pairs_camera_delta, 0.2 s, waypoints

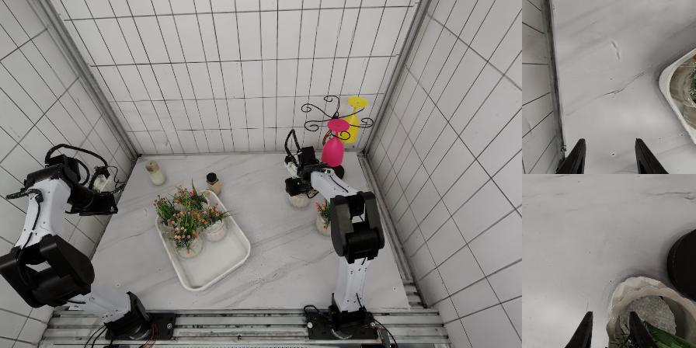R 122 57 964, -26 26 93, 91 -26 33, 33. L -505 121 805, 4 44 90, 100 -3 -3, 42. Camera 862, -4 -65 -76

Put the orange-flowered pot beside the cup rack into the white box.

R: position x=-1 y=+14 z=+20 rotation rx=-0.8 ry=+0.3 rz=+0.1 grip=+1 | L: rotation rx=+0.0 ry=+0.1 rz=-0.1 grip=+1
